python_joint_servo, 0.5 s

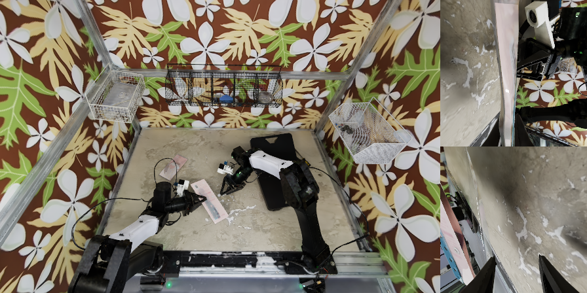R joints 33 128 95 -60 -48 -4, 278 27 61, -43 61 -67, 37 -55 -75, 49. L joints -11 66 13 20 54 -68, 221 123 109, 33 -89 -33, 21 -27 94, 13. Camera -103 56 882, 63 0 -78, 1 -100 1
right.servo_j([0.567, 2.230, 1.665, -1.052, -0.841, -0.063])
right.gripper.move(0.049)
left.servo_j([-0.186, 1.148, 0.220, 0.357, 0.942, -1.180])
left.gripper.move(0.013)

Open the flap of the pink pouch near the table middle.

right.servo_j([0.597, 2.240, 1.607, -0.945, -0.842, -0.009])
right.gripper.move(0.050)
left.gripper.move(0.000)
